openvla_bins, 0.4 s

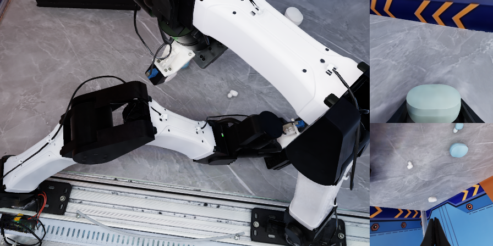R 44 -154 596, 27 -5 96, -61 -78 14, 0. L 269 49 735, 88 2 47, 20 89 -42, 58. Camera 701, 0 -42 -91

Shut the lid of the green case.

128 128 128 128 128 128 0 128 128 128 128 128 128 221
